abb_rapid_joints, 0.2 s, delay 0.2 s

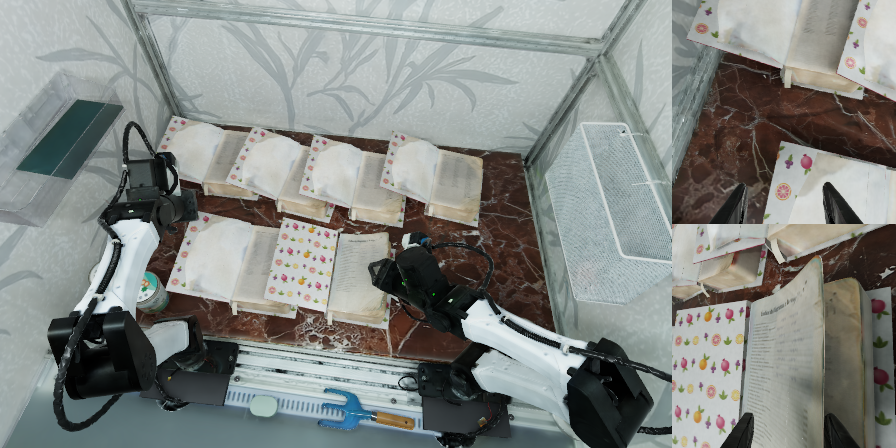R joints 46 56 23 -6 5 56, 213 -103 108, 58 49 -65, 0 -80 -60, 44. L joints 13 63 49 -35 -1 0, 300 370 184, 64 14 -76, 21 -98 0, 45. Camera -183 -19 918, 54 3 -84, 9 -100 2
T_ROB_R: MoveAbsJ [45.8,56.0,22.6,-6.4,5.4,55.5], vmax, fine, tool0;
T_ROB_R: g_MoveTo 44.0;
T_ROB_L: MoveAbsJ [12.9,62.7,48.9,-35.0,-1.0,0.0], vmax, fine, tool0;
T_ROB_L: g_MoveTo 45.1;

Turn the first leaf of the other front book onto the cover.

T_ROB_R: MoveAbsJ [55.6,66.2,38.7,-15.0,13.3,62.7], vmax, fine, tool0;
T_ROB_R: g_MoveTo 44.2;
T_ROB_L: g_MoveTo 44.4;
